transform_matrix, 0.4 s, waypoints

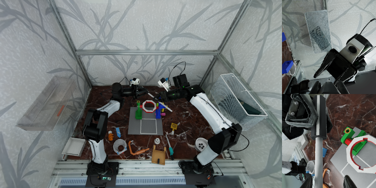R 341 -44 303, 19 79 -58, 54 -57 -62, 43. L 398 25 312, 1 -100 8, -10 8 99, 22. Camera -111 61 894, 64 -1 -77, -1 -100 0
right matrix: 0.822 0.539 0.186 0.341 0.196 -0.574 0.795 -0.044 0.535 -0.616 -0.578 0.303; gripper: 0.043
left matrix: 0.995 -0.100 0.006 0.398 0.014 0.082 -0.997 0.025 0.099 0.992 0.083 0.312; gripper: 0.022

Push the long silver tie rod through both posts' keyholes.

right matrix: 0.786 0.576 0.225 0.337 0.179 -0.560 0.809 -0.062 0.591 -0.596 -0.543 0.333; gripper: 0.044
left matrix: 0.994 -0.108 0.006 0.397 0.016 0.083 -0.996 0.026 0.107 0.991 0.085 0.314; gripper: 0.000
